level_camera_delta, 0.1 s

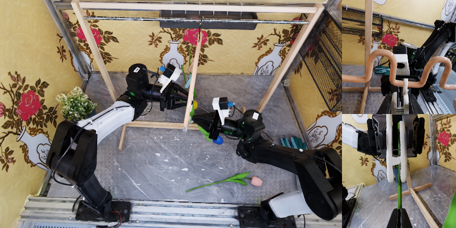R 85 596 390, -96 -4 29, 28 20 94, 3. L 57 515 412, 97 0 -25, -25 -19 -95, 19. Camera 836, -1 82 57, 100 1 0

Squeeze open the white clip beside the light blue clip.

R503482502503500501497 L500504500498501501496
